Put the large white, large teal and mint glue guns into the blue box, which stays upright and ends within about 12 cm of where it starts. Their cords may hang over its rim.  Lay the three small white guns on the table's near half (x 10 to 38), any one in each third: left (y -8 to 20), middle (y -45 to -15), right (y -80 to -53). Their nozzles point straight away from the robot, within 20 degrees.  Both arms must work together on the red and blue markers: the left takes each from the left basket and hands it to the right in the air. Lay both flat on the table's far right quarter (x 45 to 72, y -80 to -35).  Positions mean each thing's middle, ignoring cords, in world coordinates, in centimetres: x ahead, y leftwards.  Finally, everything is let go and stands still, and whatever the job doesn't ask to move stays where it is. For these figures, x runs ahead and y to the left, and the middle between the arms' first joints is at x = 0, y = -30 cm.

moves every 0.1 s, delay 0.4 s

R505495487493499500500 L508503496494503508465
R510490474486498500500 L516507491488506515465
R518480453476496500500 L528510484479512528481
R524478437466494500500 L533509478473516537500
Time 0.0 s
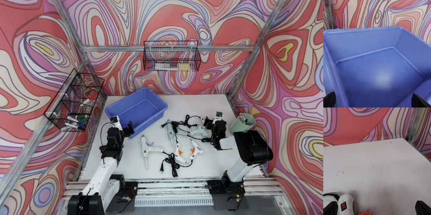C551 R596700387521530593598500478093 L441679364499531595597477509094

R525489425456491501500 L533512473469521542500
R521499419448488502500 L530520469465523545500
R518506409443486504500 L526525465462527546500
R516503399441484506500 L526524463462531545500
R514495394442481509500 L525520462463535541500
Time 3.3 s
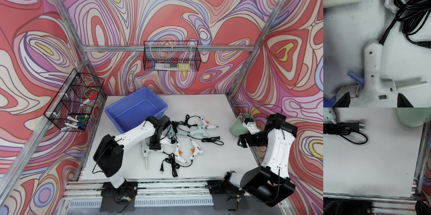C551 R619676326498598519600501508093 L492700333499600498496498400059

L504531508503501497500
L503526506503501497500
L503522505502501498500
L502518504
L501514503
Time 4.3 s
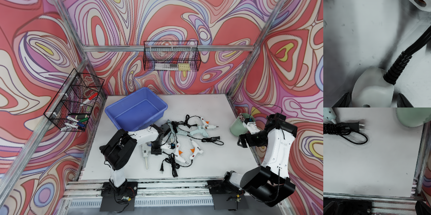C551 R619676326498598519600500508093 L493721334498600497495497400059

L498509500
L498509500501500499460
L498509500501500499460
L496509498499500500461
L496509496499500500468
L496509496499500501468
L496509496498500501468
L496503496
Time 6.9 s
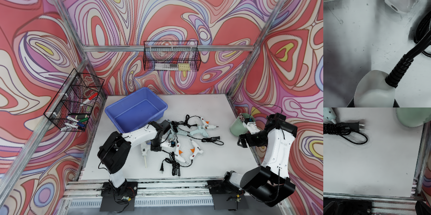C551 R619676326498598519600500508093 L493712334499600498495498400033

L500500502
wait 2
L502487497
L505473493
L507450489501500499490
L506432485502500498490
L502423483503499497490
L497422483503498497490
L488427493504498497490
L483431502506498496490
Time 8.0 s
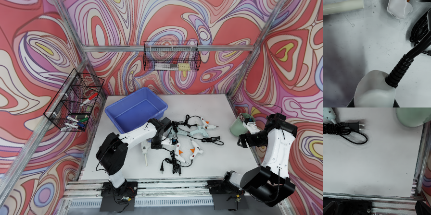C551 R619676326498598519600500508093 L495702335501600501494501400033

L475439518510497495490
L469444531513496494490
L464457545512487493490
L465467554510479492490
L467483559506470492490
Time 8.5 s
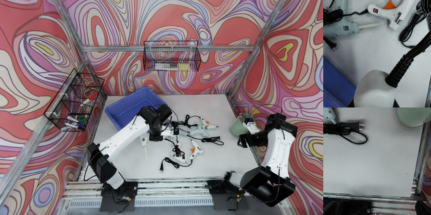C551 R619676326498598519600500508093 L496669336513598513496514401033

L471496562502464491490
L475507563498459490490
L475510565498456488490
L473513567500455487490
L471516568500455487490
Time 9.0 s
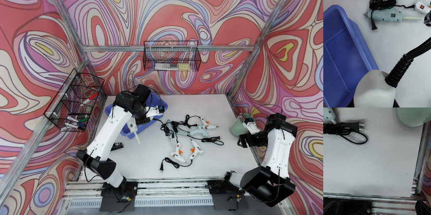C551 R619676326498598519600500508093 L479651354516593532524528407033

L471529568499464490490
L473542567498472493490
L476557560495483497490
L480562556495491500490
L484564552495496501490
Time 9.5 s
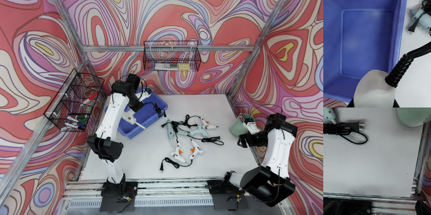C551 R619676326498598519600500508093 L465655378508594535572519433033

L488568545493499502490
L493572535490501501490
L495571528489502501490
L496568522489502501490
L495567519488502501490
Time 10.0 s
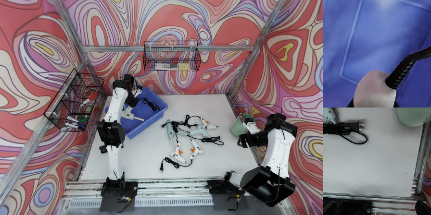C551 R619676326498598519600500508093 L452676397501596527585513449033

L495564514491501500490
L497562508492501500490
L501559497490502500490
L504555499491502500490
L504544500492502500490
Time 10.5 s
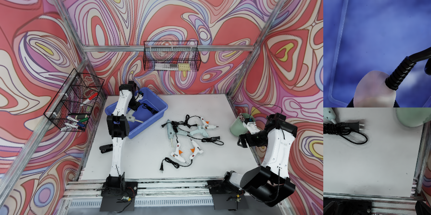C551 R619676326498598519600500508093 L449701408499599514584508447033

L504533498494502499490
L505522498496502499520
L505521497496502499520
L506521497496502499518
L506521497496501499500
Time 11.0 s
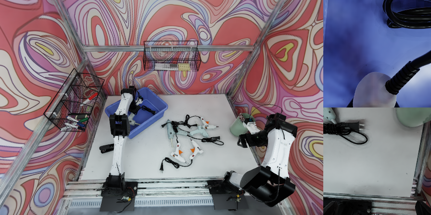C551 R619676326498598519600500508093 L447714409499600507585505447033

L505521497496501499500
L504519497496501499500
L504514498497501499500
L503506499
L503499500
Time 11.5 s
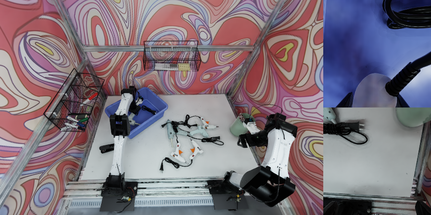C551 R619676326498598519600500508093 L447715409498600507584505446052

L502497500
L502497500
L502497500
L502497500
L502497500
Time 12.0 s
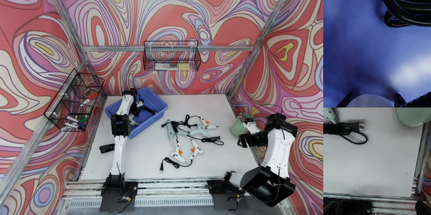C551 R619676326498598519600500508093 L448720408499600503584502446052

L502497500
L502497500
L502497500
L502498500
L501498500
L500498500
L499498500
L499498500
L499483500503499500500
L500468499507499500500
L500442499512499500500
L498416503519499500500
L497399506524499500500
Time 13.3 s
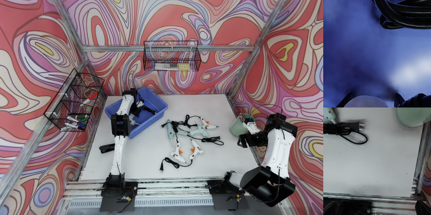C551 R619676326498598519600500508093 L448720408500600503584502445052

L497397505524498500500
L505412495520497500495
L514427486515496500495
L532460469506494500500
L545486458499492500500
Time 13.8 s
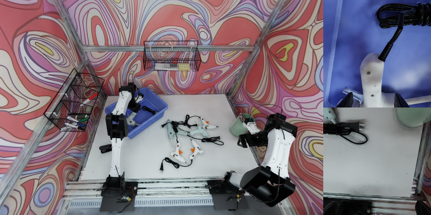C551 R619676326498598519600500508093 L450697406501598518583509445052

L550507453495490500500
L550513458495488500500
L548513462496486501500
L547510464498485501500
L548508463498485501500
